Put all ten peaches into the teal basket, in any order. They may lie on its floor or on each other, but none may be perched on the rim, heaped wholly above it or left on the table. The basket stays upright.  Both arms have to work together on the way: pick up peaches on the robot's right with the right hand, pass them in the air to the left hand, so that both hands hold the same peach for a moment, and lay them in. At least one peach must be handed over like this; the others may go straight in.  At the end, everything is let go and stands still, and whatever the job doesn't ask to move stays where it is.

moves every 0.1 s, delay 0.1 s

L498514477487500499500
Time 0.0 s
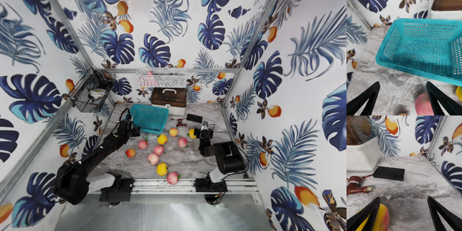C551 R560698382517533593598497483094 L422682371490565575599511503094

L496527455475501498500
L495529440463501496500
L495520435458500494500
L496510439457499492500
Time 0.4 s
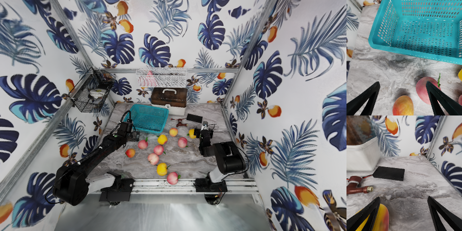C551 R560698382517533593598497483094 L421690359492582557599511499094

L497509442456499492500
L497513444456499492500
L497512447458498493500
L497509458470499495500
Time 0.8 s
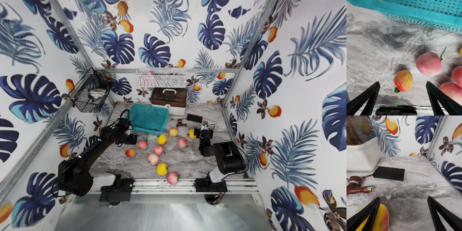C551 R560698382517533593598497483094 L419693346497598521600503499094

L497507468481499496500
L498502479490500498500
L499501487494500499500
L499500490495501499500
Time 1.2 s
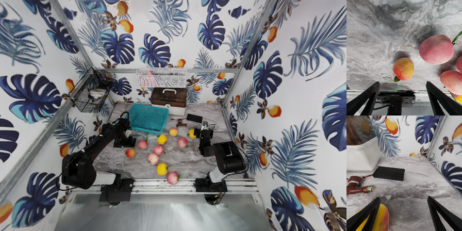C551 R560698382517533593598497483094 L418695339499600503600501501094

L499500491496501499500
L499500492496501499500
L499500492497501500500
L499500494
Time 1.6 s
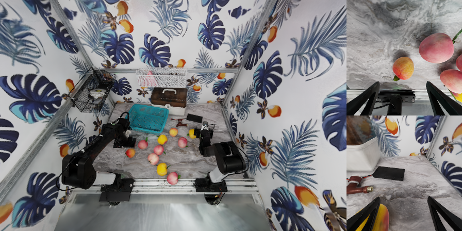C551 R560698382517533593598497483094 L418695338500600502600500500094

L499500496
L499500497
hold
hold
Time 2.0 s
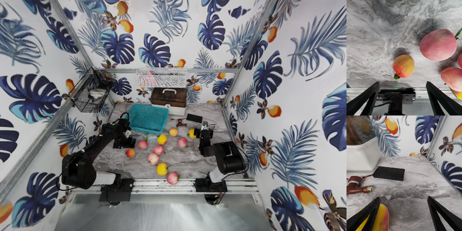C551 R560698382517533593598497483094 L418695337500600499600500499094

hold
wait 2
R500508489487500500500 L502514508504499499495
R500517477474501500500 L503529515509500498495
R493511469460502503500 L503547512507500498500
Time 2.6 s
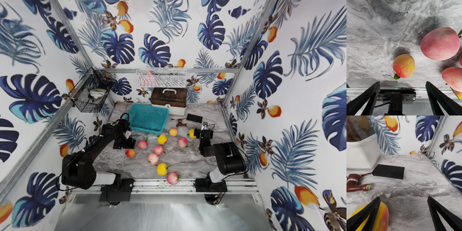C551 R561699380517538591598495483094 L418698336500600499600500499091

R485507466450502506500 L503555512507500498500
R478507467445501509500 L503546510505500499500
R477512463440501510500 L502538507502500500500
R476515459437501510500 L502522508
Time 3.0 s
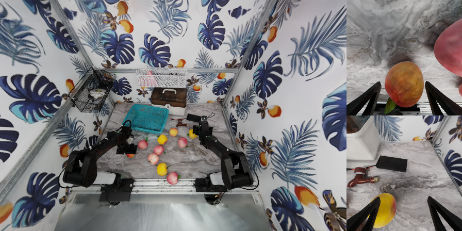C551 R555692379513569571599496485094 L418715333500600498600500499089

R475516458436501510500 L502513507501500500500
R475516457438501510500 L501507505501500500460
R477513457440502509500 L501506503500500500460
R476511474453501507500 L501504502499500500460
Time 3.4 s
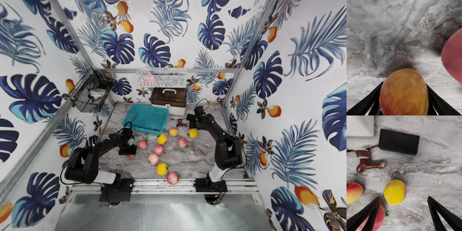C551 R548692379505594534599499486094 L418717334500600499600500499070

R476508492466501506500 L501503501499500500460
R484506489477500503500 L500501496497500501460
R491503484484500502500 L499499493495500501460
R497501478489500500500 L499484489494500501490
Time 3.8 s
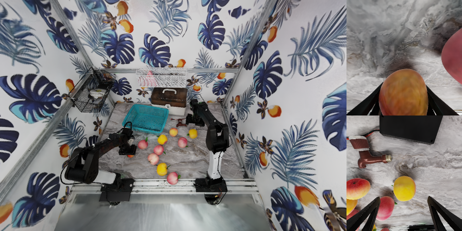C551 R542695382500600507599501486094 L418717334500600499600500499067

R498500483492501500500 L498468486492501502490
R498500488494501500500 L501445499500504500490
R498500489495501500500 L504427515509508498490
R499499491496500500500 L509423541525516495490
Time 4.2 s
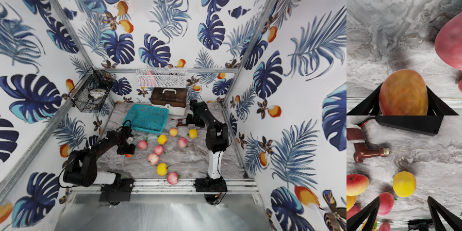C551 R541695379499600502599501486094 L418708333500600497600500498067

R499499495 L513426559536522493490
R500499498 L516440572542525493490
L518447585546527493490
L518455587544525493490
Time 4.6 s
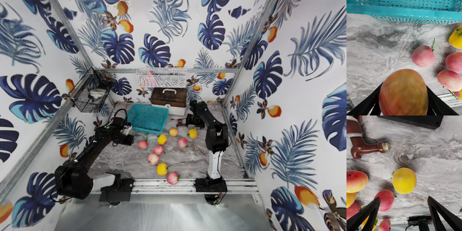C551 R541694377499600499599500485094 L420688348509596528598497479067

L516457586543523493490
L512468570530516495490
L509478554518509497490
L508484536510505498490
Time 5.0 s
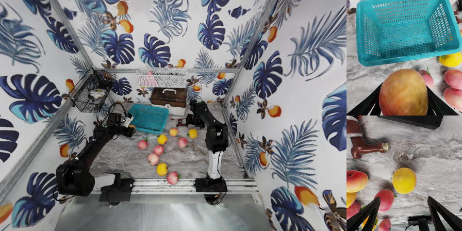C551 R541694377499600499599500485094 L423681368522582552592500461067

L507483526509503498490
L505483519509502498490
L505484517508502499490
L504484517508502499490
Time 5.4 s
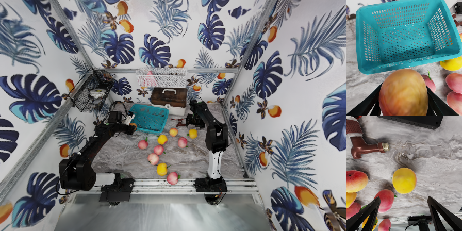C551 R541694377499600499599500485094 L423681370523582553592500460067

L504485516507501499490
L504487515507501499490
L503492510504501499490
L502497505
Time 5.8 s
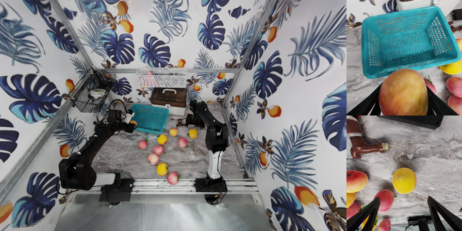C551 R541695377499600499599500485094 L424677374524578558591502459067

L502499501
hold
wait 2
L497503516500494501490
L494505533500488501490
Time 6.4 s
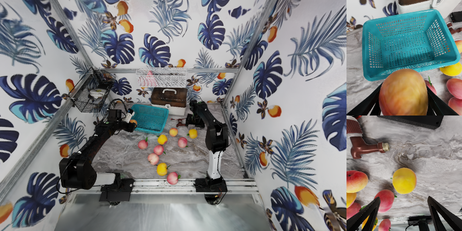C551 R541695377499600499599500485094 L424677375525578558591502459067

L491511554499476503490
L490516565497467504490
L492518571497462505490
L491519572497460505490
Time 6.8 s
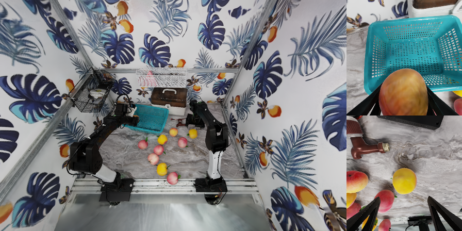C551 R541695377499600499599500485094 L425681392513580558597503474067

R499500503501500500500 L488526569498461505490
R499500507503500500500 L487534565499462505490
R498515510505500501500 L486550553499470504490
R498530512506500501500 L486561543499477504490
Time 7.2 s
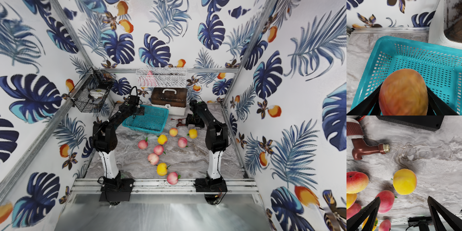C551 R541695379499600501599501485094 L426691421490580559599506508067

R499551505504500500500 L484562526498485503490
R500561500502500500500 L485555519499491503490
R501553497500500500500 L486539511500494503490
R500542497499500500500 L485528508501495503490
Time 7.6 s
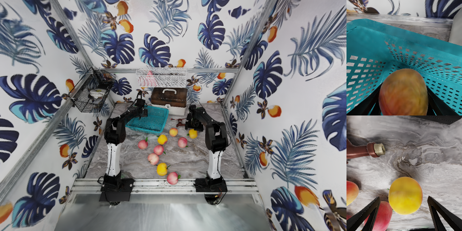C551 R541709378499600501599501486094 L426709426485583555599508515067

R500524498500500500500 L485519504500495503490
R501514497499500500500 L486517500499495503490
R501508495499500499460 L487515496498495503514
R502507494498500499460 L489513495497496503513
